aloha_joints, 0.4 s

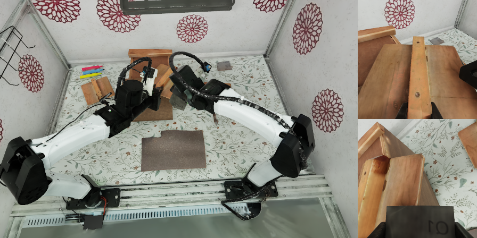R joints 45 85 77 -41 25 71, 330 -69 245, 75 13 -65, -34 -77 -54, 64. L joints -43 78 53 3 -12 -6, 336 31 250, 80 -48 -35, -51 -86 1, 19. Camera -186 -29 861, 53 -2 -85, -6 -100 -2
[-0.755, 1.366, 0.932, 0.056, -0.212, -0.098, 0.21, 0.783, 1.491, 1.344, -0.708, 0.437, 1.241, 0.68]

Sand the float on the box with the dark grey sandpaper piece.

[-0.754, 1.380, 0.927, -0.008, -0.209, -0.100, 0.00, 0.787, 1.444, 1.227, -0.516, 0.425, 1.288, 0.62]
